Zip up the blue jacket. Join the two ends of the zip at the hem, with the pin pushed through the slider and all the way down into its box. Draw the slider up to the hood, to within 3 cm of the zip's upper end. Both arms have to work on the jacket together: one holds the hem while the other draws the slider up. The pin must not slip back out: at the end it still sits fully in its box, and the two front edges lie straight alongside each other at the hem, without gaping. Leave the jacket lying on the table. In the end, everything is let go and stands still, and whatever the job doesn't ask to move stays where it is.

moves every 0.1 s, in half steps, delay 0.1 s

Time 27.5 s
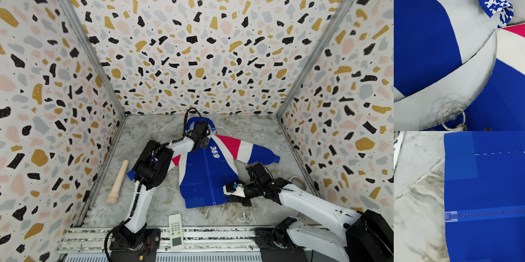C550 R540681300425566494494502600019 L515686388524577560592502461032

R481460510507496516500 L524434490508504490500
R476456514508496518500 L525432491510504490500
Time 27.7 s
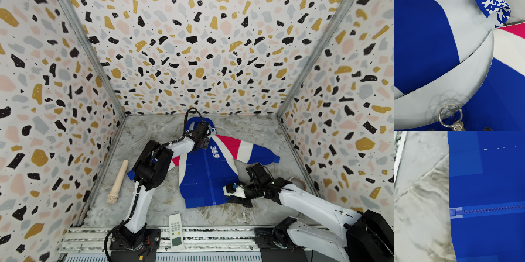C550 R541681299426567493495504600019 L515686388523577560592502461032

R476456514510496519500 L527430492510504490500
R476458514508496518500 L526432494510504490500
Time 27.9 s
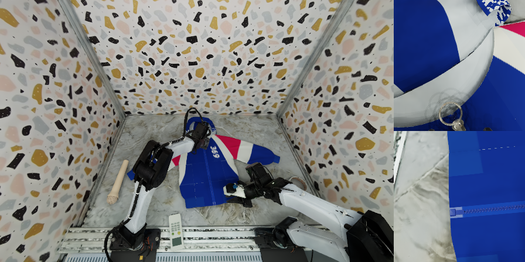C550 R541680299426567494495504600019 L515685388524577560592502461032

R481466510507496516500 L523442496509504491500
R485476506503496511500 L512464500506502494500
